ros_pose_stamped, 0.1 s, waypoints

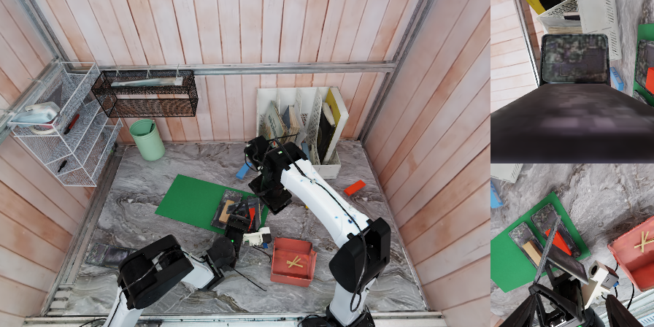R 321 -142 211, 16 5 -99, -81 -56 -17, 66. L 353 -67 122, 93 -36 4, 11 18 -98, 75. Camera -77 -55 889, 63 -4 -78, -9 -100 -2
right_pose: {position: {x: 0.3209, y: -0.1417, z: 0.2112}, orientation: {x: -0.881, y: 0.466, z: -0.060, w: 0.062}}
right_gripper: {position: 0.0656}
left_pose: {position: {x: 0.3534, y: -0.0675, z: 0.1216}, orientation: {x: -0.330, y: 0.608, z: -0.548, w: 0.470}}
left_gripper: {position: 0.0753}

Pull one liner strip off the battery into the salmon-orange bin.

right_pose: {position: {x: 0.3236, y: -0.1446, z: 0.2070}, orientation: {x: -0.880, y: 0.467, z: -0.068, w: 0.060}}
right_gripper: {position: 0.0670}
left_pose: {position: {x: 0.3545, y: -0.0659, z: 0.1526}, orientation: {x: -0.341, y: 0.558, z: -0.592, w: 0.472}}
left_gripper: {position: 0.0583}
